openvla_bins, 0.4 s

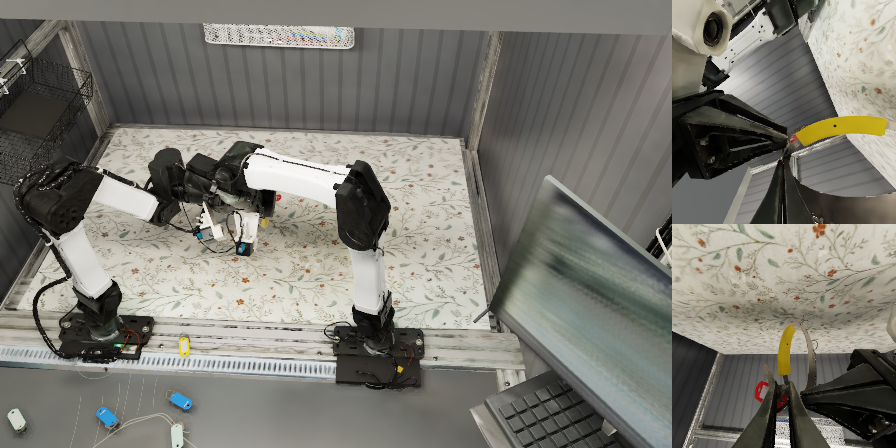R -167 -39 1172, 13 13 98, -99 -10 14, 13. L -195 -59 1190, 99 12 -11, 8 24 97, 2. Camera 1045, 0 -68 -73

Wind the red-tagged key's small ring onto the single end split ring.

128 128 128 127 128 128 37 128 128 128 128 128 129 0
